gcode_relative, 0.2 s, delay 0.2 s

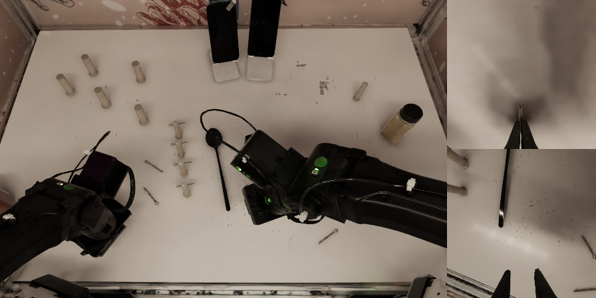R 193 -38 103, 20 19 -96, 36 -93 -11, 26. L 153 270 14, 5 7 -100, 83 -56 0, 2. Camera 9 30 700, 44 1 -90, 1 -100 -1

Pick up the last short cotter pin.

T1 G91 G1 X0.1 Y0.1 Z0.0 A0.0 B-0.1 C0.0 S27.2
T2 G91 G1 X-4.2 Y-18.1 Z18.0 A0.3 B0.1 C-3.1 S0.0
